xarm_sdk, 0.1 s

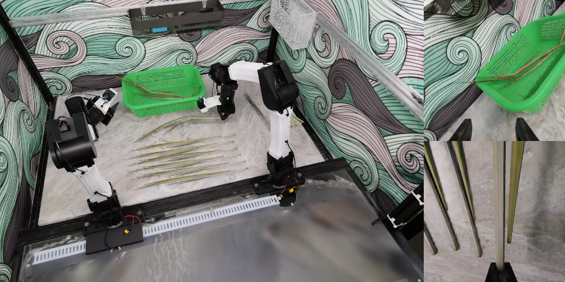R 318 -179 85, 3 8 -100, 99 -17 2, 6. L 412 254 191, 83 -53 -16, -52 -65 -55, 41. Camera -509 94 929, 63 -17 -75, -26 -97 0
right.set_servo_cartesian([318.3, -178.6, 85.1, 179.0, -4.9, 80.5])
right.set_gripper_position(54)
left.set_servo_cartesian([412.2, 253.9, 190.8, -106.8, -55.3, -108.6])
left.set_gripper_position(382)

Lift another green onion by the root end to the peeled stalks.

right.set_servo_cartesian([311.0, -176.1, 131.3, 178.5, -9.7, 73.7])
right.set_gripper_position(28)
left.set_servo_cartesian([412.3, 254.0, 190.8, -106.7, -55.3, -108.7])
left.set_gripper_position(391)
